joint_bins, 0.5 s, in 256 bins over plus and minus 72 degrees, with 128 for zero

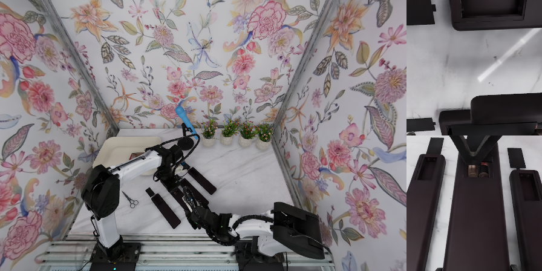R joints 71 78 23 18 22 15, 164 -4 77, 59 58 -57, 71 -70 1, 47. L joints -35 109 84 -70 2 11, 269 108 91, -8 2 -100, -72 -69 5, 83. Camera -112 -68 870, 68 0 -73, 0 -100 0

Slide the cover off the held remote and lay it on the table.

129 128 128 127 129 129 4 131 128 127 133 133 131 223
